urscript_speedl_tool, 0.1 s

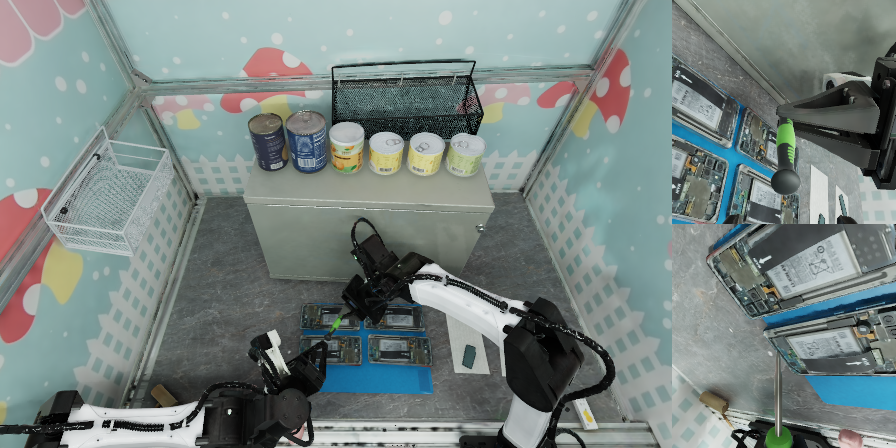R 1 779 356, -57 82 -2, 70 47 -55, 10. L -59 739 253, 43 34 84, 57 -82 4, 39. Camera 908, -2 78 62, 100 3 0

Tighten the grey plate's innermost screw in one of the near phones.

speedl(in_tool([0.004, -0.018, 0.000, 0.01, -0.01, -0.06]), a=5) # right
rq_move(255) # right
speedl(in_tool([0.000, 0.000, 0.000, 0.00, 0.00, 0.00]), a=5) # left
rq_move(146) # left
